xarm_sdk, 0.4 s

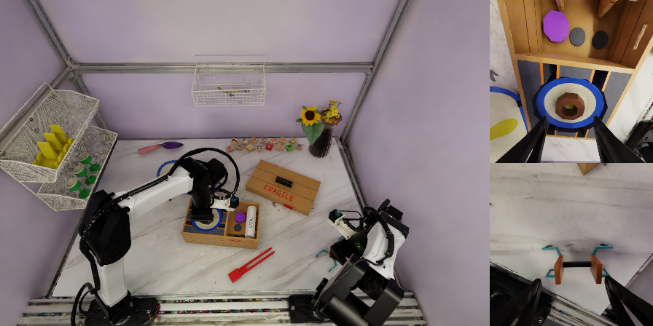R 158 -391 85, 19 16 -97, 52 -85 -4, 87. L 279 62 110, 1 -1 -100, -100 1 -1, 60. Camera -125 -61 881, 63 -2 -77, -2 -100 0
right.set_servo_cartesian([157.9, -391.3, 85.3, -177.8, -14.2, 30.7])
right.set_gripper_position(800)
left.set_servo_cartesian([278.6, 61.7, 110.3, -179.2, -0.5, -90.5])
left.set_gripper_position(551)

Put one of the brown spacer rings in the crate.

right.set_servo_cartesian([168.2, -394.2, 87.2, -180.1, -16.2, 31.8])
right.set_gripper_position(810)
left.set_gripper_position(562)
